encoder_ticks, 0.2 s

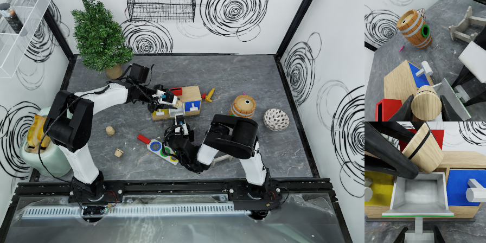R joints 66 117 33 61 56 19, 283 -9 62, 97 14 -21, 14 -99 0, 32. L joints -26 102 66 -14 49 76, 323 2 145, 4 -85 -53, -86 24 -46, 33. Camera -199 -8 881, 51 -2 -86, -2 -100 1
2799,3377,2422,2739,2686,2259,32,1751,3212,2793,1885,2606,2914,33

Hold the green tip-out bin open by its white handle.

2802,3375,2423,2739,2691,2258,27,1753,3224,2767,1906,2608,2914,23
